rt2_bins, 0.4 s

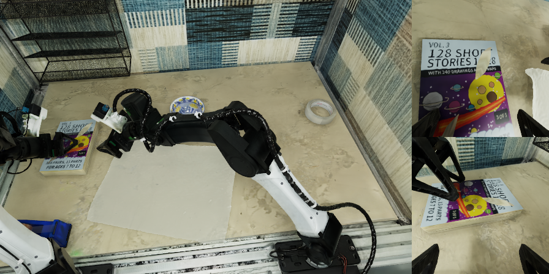R 385 237 78, 27 85 -45, 95 -30 1, 92. L 376 377 70, 57 -40 -71, -24 -92 32, 91. Camera -136 -15 718, 60 -6 -80, -11 -99 -1

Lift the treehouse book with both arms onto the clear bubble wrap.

0 128 128 128 128 128 128 0 128 128 128 129 128 128 0
